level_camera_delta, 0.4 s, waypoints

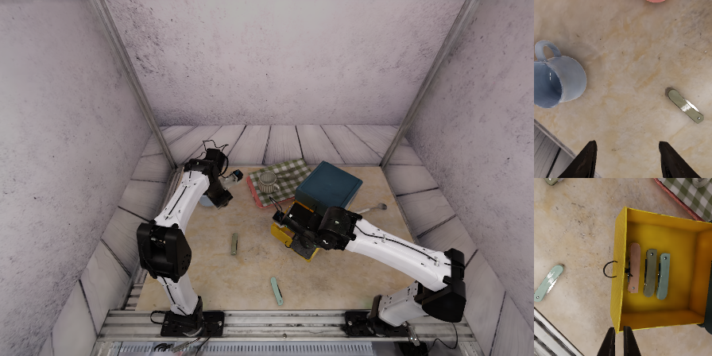R 104 667 328, -14 91 39, 57 -25 78, 9. L -180 705 512, 3 97 26, 68 17 -72, 48. Camera 903, 0 75 66, 100 0 0

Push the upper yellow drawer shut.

R488600475548492444499 L500500500500500500501
